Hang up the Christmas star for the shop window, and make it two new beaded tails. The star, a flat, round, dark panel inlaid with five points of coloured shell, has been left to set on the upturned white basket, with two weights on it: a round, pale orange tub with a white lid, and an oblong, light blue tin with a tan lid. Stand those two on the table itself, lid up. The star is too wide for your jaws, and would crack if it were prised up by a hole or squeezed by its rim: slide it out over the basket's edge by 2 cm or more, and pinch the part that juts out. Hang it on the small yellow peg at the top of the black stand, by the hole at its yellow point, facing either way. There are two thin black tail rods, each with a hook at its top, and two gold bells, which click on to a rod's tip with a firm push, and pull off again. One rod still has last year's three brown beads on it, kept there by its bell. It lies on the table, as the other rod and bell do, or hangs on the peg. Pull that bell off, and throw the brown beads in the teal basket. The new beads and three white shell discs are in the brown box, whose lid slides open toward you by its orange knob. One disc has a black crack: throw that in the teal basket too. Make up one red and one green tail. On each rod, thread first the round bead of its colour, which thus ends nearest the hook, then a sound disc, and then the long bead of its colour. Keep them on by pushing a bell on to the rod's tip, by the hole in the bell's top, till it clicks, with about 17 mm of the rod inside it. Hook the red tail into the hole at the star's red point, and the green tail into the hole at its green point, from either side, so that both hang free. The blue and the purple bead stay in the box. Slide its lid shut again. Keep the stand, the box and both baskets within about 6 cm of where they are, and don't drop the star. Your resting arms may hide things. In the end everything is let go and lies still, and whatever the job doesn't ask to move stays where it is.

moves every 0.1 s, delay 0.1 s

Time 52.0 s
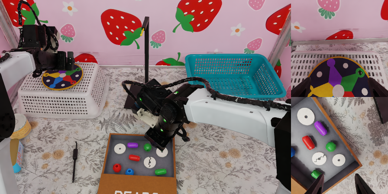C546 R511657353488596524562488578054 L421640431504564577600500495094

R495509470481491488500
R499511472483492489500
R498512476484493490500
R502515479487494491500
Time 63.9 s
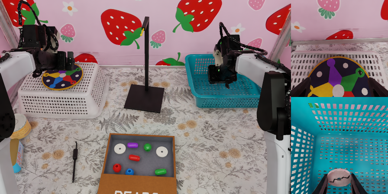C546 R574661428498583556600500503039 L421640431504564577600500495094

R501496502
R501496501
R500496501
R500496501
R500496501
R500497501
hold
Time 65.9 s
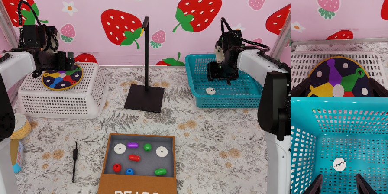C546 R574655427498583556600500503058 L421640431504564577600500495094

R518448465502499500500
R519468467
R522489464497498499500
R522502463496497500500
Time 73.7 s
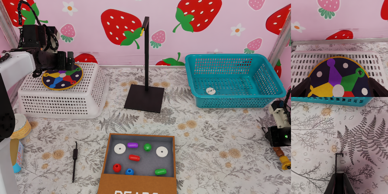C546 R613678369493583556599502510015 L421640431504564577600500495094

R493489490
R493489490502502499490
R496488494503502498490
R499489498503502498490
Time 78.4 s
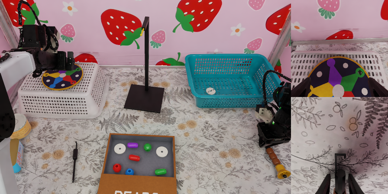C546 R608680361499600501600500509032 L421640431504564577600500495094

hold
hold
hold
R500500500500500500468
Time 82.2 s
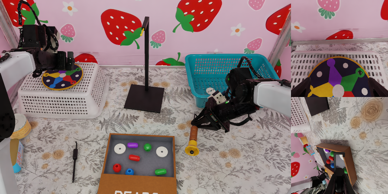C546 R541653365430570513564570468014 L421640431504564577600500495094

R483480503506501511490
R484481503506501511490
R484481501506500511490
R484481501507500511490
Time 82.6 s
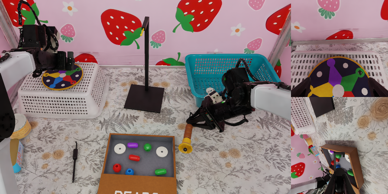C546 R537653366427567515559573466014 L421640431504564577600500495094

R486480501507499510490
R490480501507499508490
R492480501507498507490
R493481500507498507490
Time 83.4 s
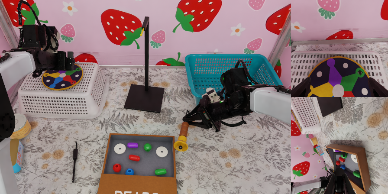C546 R534649366423561518554578468014 L421640431504564577600500495094

R498497500
hold
R501503500
R501503500
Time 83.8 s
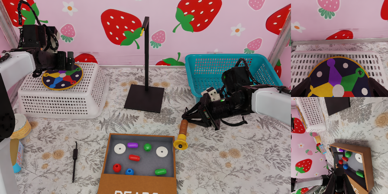C546 R533647366421558519552580471014 L421640431504564577600500495094

R501503500
R501503500
R501503500
R501503500
R501503500
R501503500
R501503500 L499503513500499500475
R501503500 L499507527499499500475
R501503500 L500511539499499500487
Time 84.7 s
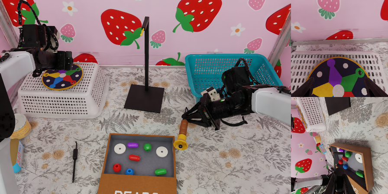C546 R533647366421558519552580471014 L421638432504563578600500495076

R501503500 L501523540
R500502499 L502532525494499499500
L502534518493499499500
L501530516494499499500
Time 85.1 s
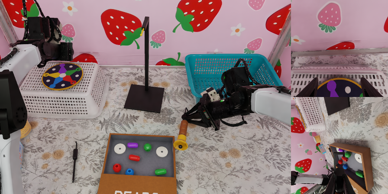C546 R533648366421558519552580471014 L421639444504561579600501495070

L501524518497499500500
L502527512497499500500
L502530505496500500500
L502530504496500500500
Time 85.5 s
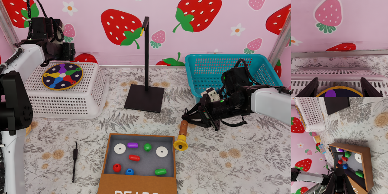C546 R533648366421558519552580471014 L421642448503562579600501495070

L501529504497500499500
L501532504497499499500
L501533503497500499500
L501535502496500500500
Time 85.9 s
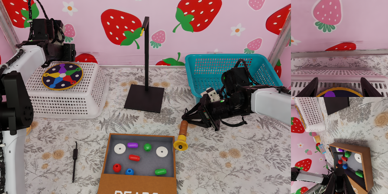C546 R533648366421558518552580471014 L421643448503562579600501495070

L501534502496500500500
L501530502496500500500
L501529502496500499500
L501528502496500499500
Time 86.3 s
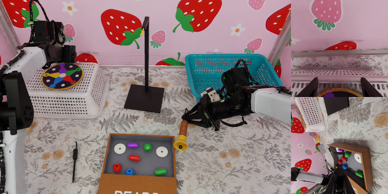C546 R533648366421559519553580471014 L421645448503562579600501495070

L501527502496500499500
L501526502497500500500
L501522501
L501513500
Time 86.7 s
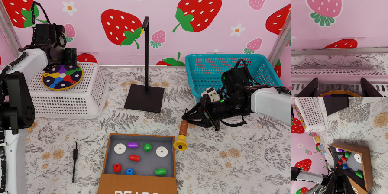C546 R533648366421559519553580470014 L421650449503564577600501495070

L501504500
hold
hold
hold
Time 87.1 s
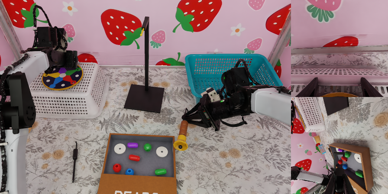C546 R533648366421559519553580470014 L421652449503564577600501495070

hold
hold
hold
L499498500
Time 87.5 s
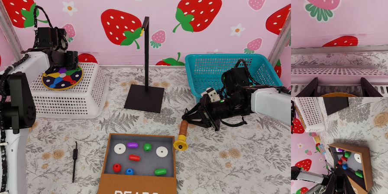C546 R533648366421559519553580470014 L422652449504564577600501495070

L500498500
L499498494
L498498488
L497497483
L496497478
L496498476
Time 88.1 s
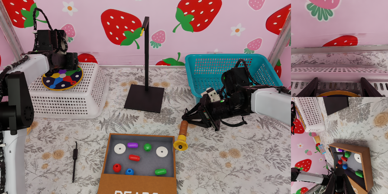C546 R533648366421559519553580470014 L422653447503562578600501495070

L497498476497499499500
L497498476497500499500
L497498476497500499500
L496499476
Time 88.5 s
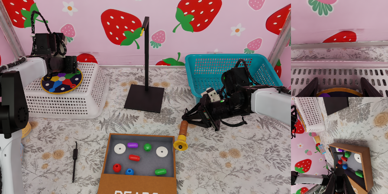C546 R533648366421559519553580470014 L422652441503562578600501495070

L496499477497500499500
L495499479
L495499481
L495500483497500499500
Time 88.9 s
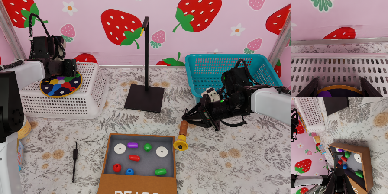C546 R533648366421559519553580470014 L422652436503562578600501495070

L495500485497500499500
L495500488497500499500
L495500490497500499500
L495500491497500499500
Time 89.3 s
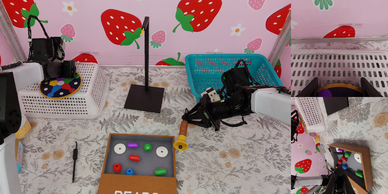C546 R533648366421559519553580470014 L422652435503562579600501495070

L495500491496500499500
L495492492497500500500
L497483494
L498472497
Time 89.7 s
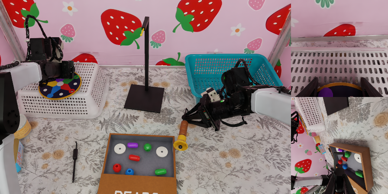C546 R533648366421559519553580470014 L421652433504564577600500495070

L499461500
L499462504
L499464506505500501500
L499470507506500501500
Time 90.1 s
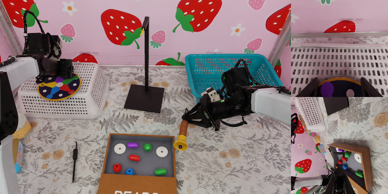C546 R533648366421559519552580470014 L421649430504568573600499495070

L499475508506500501500
L499475510506500501500
L499474511507500501500
L499476510507500501500
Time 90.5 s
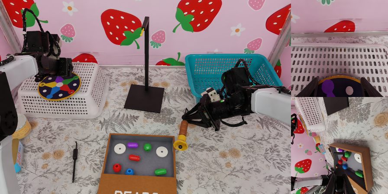C546 R533648366421559519552580470014 L421647430504568573600499495070

L500485506505500501500
L500492504503500501500
L500494504
L500495503
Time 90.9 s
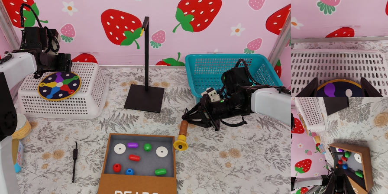C546 R533648366421559519552580470014 L421643432504566575600500495070

L500496503
L500498501
hold
hold
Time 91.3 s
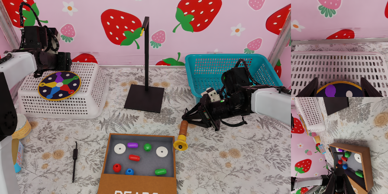C546 R533648366421559519552580470014 L420642432503564576600500495070

hold
L501499491501496493464
L501498483503493486464
L501499475503490480480
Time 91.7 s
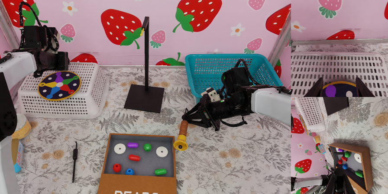C546 R533648366421559519552580470014 L420641432503563577600499496044

L501502472503488476500
L500505474503487474500
L501508473502488473500
L502508474502488473500
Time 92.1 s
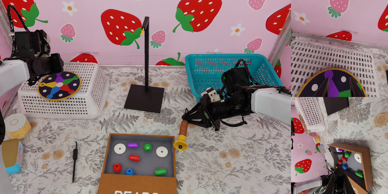C546 R533648366421559519552580470014 L420638423506559581598480507034

L502506474503488473500
L503505474503488472500
L503506473503488472500
L502506473503488472500
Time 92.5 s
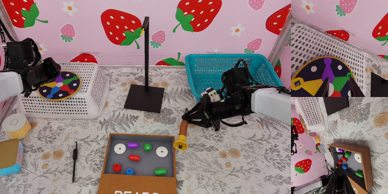C546 R533648366421559519552580470014 L420637415509553584589458518034

L501507473503488473500
L502507474503488473500
L502507474502488473500
L502507474502488472500
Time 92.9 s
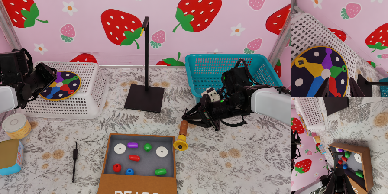C546 R533648366421559519552580470014 L420635407510547588574437525034

L501508473502488472500
L500509472502488472500
L500510472502488472500
L500509473502488473500
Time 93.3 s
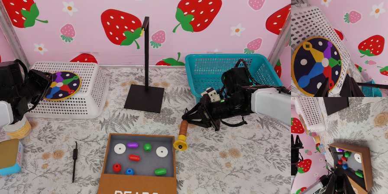C546 R533648366421559519552580470014 L419634398509540591553421530034

L501509473502488473500
L500510474502488473500
L499512473501488473500
L498517476501489475500
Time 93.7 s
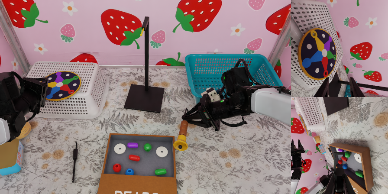C546 R533648366421559519552580470014 L420632390508533594530409529034

L497522479501490477500
L497531485501492482500
L497537489501493485500
L498540494502496490500
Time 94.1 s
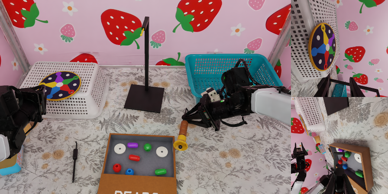C546 R533648366421559519552580470014 L420634384506528596509404527034

L498541498502497493500
L499538499502498495500
L499525499502499497500
L499519498503499498500
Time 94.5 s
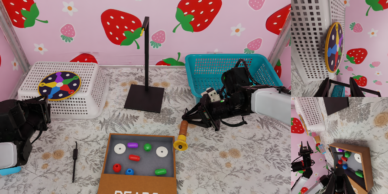C546 R533648366421559519553580470014 L420644383505525597503403525034

L499519498502499498500
L500526496
L500529495498500497500
L500527494498500498500
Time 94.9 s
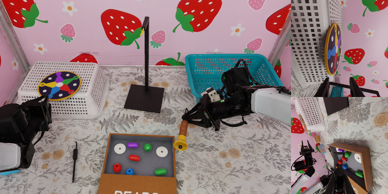C546 R533648366421559519553580470014 L419645385504520598503402520034

L500527494
L500527494498500498500
L500525494497500498500
L500523493497500497500
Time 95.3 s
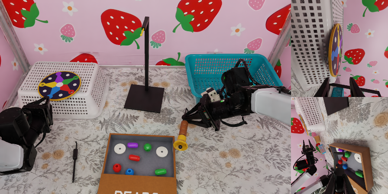C546 R533648366421559519553580470014 L419648385504518598503402518034

L500520492496500497500
L501520492496500497500
L501523492494500497500
L501524492493500497500
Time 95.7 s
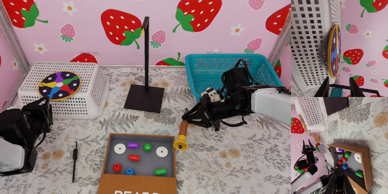C546 R533648366421559519553580470014 L419648385504515599503401515034

L501521493494500498500
L501512496496500499500
L501506498
hold
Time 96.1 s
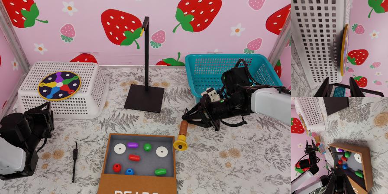C546 R533648366421559519553580470014 L419653383504520598501402520034

hold
L503501506504501499494
L504501513508501499494
L505500518511501499500
L505489523516500500500
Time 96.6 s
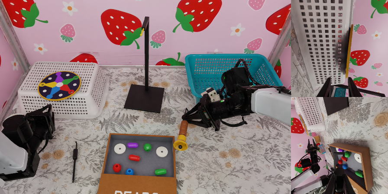C546 R533648366421559519553580470014 L419658384504521598500402521028

L504476527518500501500
L502472527517500502500
L500475520513499502500
L500481517509499501500
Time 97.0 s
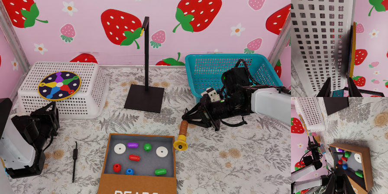C546 R533648366421559519553580470014 L420657390505512599499401512028

L501488515506499501500
L502491516504499501500
L502493513503499501500
L502494512
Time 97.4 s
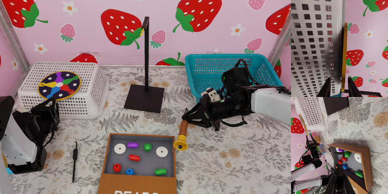C546 R533648366421559519553580470014 L420655393505507600500400507028

L501496512
L501498514
L501499514
L502500511
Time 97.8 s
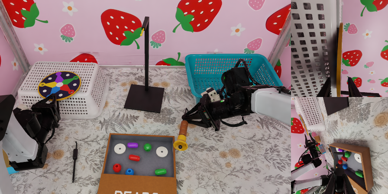C546 R533648366421559519553580470014 L420653396505505600500400505028

L502501507
L502500506
L501500506
L502500506
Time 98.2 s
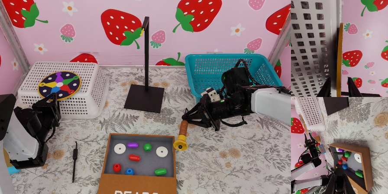C546 R533648366421559519553580470014 L420654397505505600500400505028

L501500504
L501501502
hold
hold
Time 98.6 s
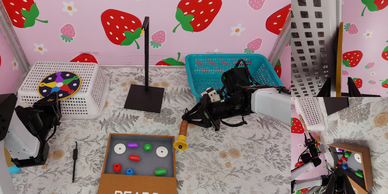C546 R533648366421559519553580470014 L421654398504506600500400506028

hold
hold
hold
L500499500501501500471
L500499500501501500471
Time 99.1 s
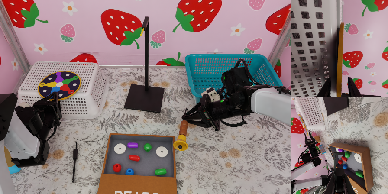C546 R533648366421559519553580470014 L421654398504506600500400506020

L500499500501500500489
L500504499498500500495
L499504499
L500504499
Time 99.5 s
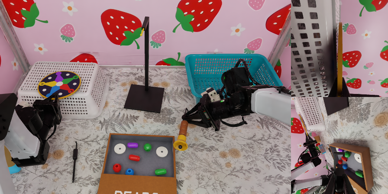C546 R533648366421559519553580470014 L421652398504504600501400504005

L500496499
L500489499
L500475499
L500462499
L503455496502503503496
L505451494505506507496
